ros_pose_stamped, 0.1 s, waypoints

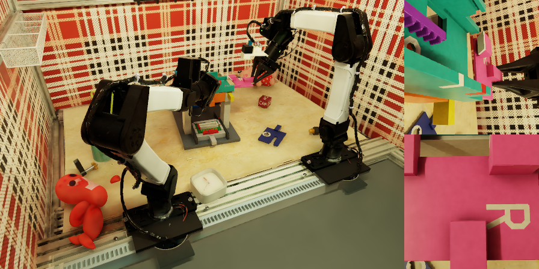R 310 -170 210, 6 54 -84, 99 -14 -1, 18. L 245 30 240, 58 -77 -28, -11 -41 91, 31. Camera -517 394 640, 75 -32 -58, -39 -92 0
right_pose: {position: {x: 0.3097, y: -0.1698, z: 0.2103}, orientation: {x: -0.725, y: -0.628, z: -0.209, w: 0.190}}
right_gripper: {position: 0.0179}
left_pose: {position: {x: 0.2448, y: 0.0302, z: 0.2398}, orientation: {x: 0.789, y: 0.122, z: 0.284, w: 0.531}}
left_gripper: {position: 0.0309}

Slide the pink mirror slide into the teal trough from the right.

right_pose: {position: {x: 0.3079, y: -0.1631, z: 0.2106}, orientation: {x: -0.725, y: -0.625, z: -0.218, w: 0.191}}
right_gripper: {position: 0.0000}
left_pose: {position: {x: 0.2443, y: 0.0299, z: 0.2400}, orientation: {x: 0.786, y: 0.121, z: 0.282, w: 0.537}}
left_gripper: {position: 0.0319}
